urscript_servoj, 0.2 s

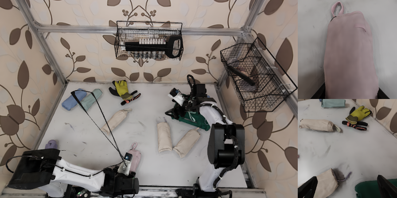R joints 0 100 73 -30 -46 -47, 412 -182 155, 37 72 -58, 89 -46 -1, 95. L joints -89 90 38 -24 -37 -65, 107 38 19, 59 -18 -79, -31 -95 -2, 55. Camera -142 -67 885, 64 1 -77, 2 -100 0
servoj([0.0037, 1.7419, 1.2687, -0.5180, -0.7988, -0.8176]) # right
rq_move(6) # right
servoj([-1.5483, 1.5779, 0.6593, -0.4255, -0.6466, -1.1383]) # left
rq_move(111) # left

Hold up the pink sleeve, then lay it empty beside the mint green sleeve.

servoj([0.0417, 1.7713, 1.3210, -0.5822, -0.8222, -0.8730]) # right
rq_move(5) # right
servoj([-1.5500, 1.5462, 0.6967, -0.4993, -0.6481, -1.1505]) # left
rq_move(144) # left
